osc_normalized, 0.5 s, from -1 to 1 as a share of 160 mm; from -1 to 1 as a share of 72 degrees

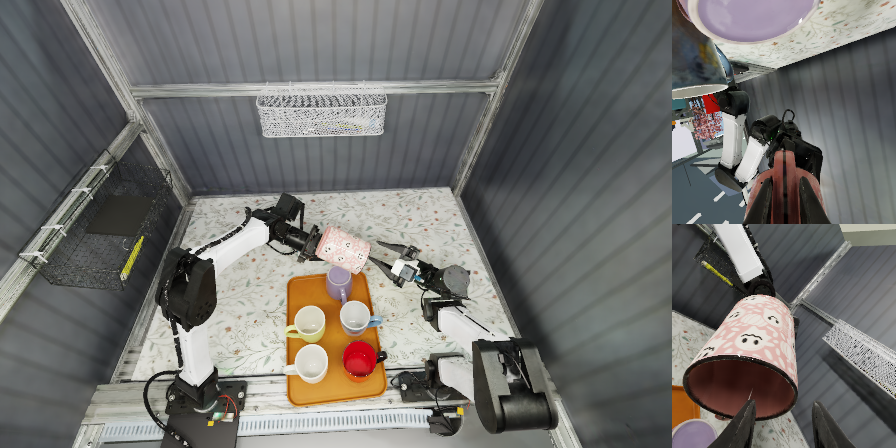R 257 -153 277, 44 87 20, 61 -46 65, 37. L 297 -43 204, -33 -88 -33, 89 -41 21, 16. Camera -142 -37 874, 64 -2 -77, -4 -100 -1

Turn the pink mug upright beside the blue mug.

[0.084, 0.188, 0.066, -0.002, -0.003, 0.002, 0.40, 0.000, 0.000, 0.000, 0.001, 0.001, 0.001, 1.00]
